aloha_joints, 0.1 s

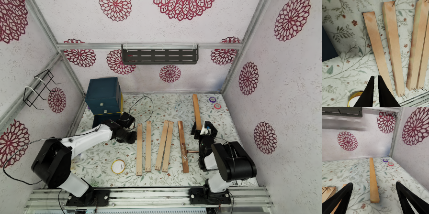R joints 5 92 8 79 16 1, 350 -316 143, 98 -18 -7, -18 -98 1, 94. L joints -32 93 60 -40 3 -23, 285 107 85, 23 -22 -95, -20 -96 17, 7. Camera -111 -55 872, 64 -1 -77, -1 -100 0
[-0.567, 1.616, 1.048, -0.693, 0.058, -0.404, 0.08, 0.091, 1.601, 0.131, 1.382, 0.279, 0.026, 1.00]

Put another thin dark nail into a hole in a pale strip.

[-0.525, 1.668, 1.101, -1.223, 0.177, -0.595, 0.06, 0.091, 1.601, 0.131, 1.382, 0.279, 0.026, 1.00]
